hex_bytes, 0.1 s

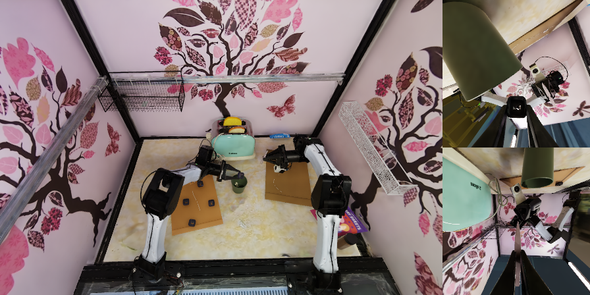R 209 698 532, -98 19 6, -6 -1 -100, 9. L 74 775 490, 97 23 -11, 22 -51 83, 30. Camera 907, 0 76 65, 100 0 0

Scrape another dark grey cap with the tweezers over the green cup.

800800800800800800FFF7FB7E080B83B7D67DFCA7
